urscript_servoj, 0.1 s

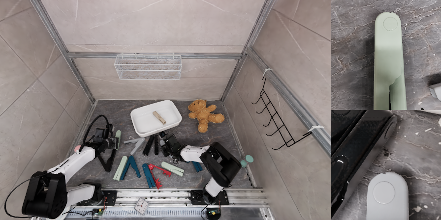R joints 43 95 37 7 5 6, 293 -63 19, 53 36 -77, 56 -83 0, 30. L joints -6 71 34 -19 -4 -4, 305 278 67, 56 0 -83, -1 -100 -1, 57. Camera -114 -56 884, 65 -1 -76, -1 -100 1
servoj([0.7457, 1.6525, 0.6483, 0.1175, 0.0852, 0.0996]) # right
rq_move(170) # right
servoj([-0.1120, 1.2407, 0.5903, -0.3247, -0.0756, -0.0769]) # left
rq_move(97) # left

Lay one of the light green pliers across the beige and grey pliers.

servoj([0.7458, 1.5506, 0.7147, -0.0581, 0.0868, 0.0980]) # right
rq_move(211) # right
rq_move(98) # left
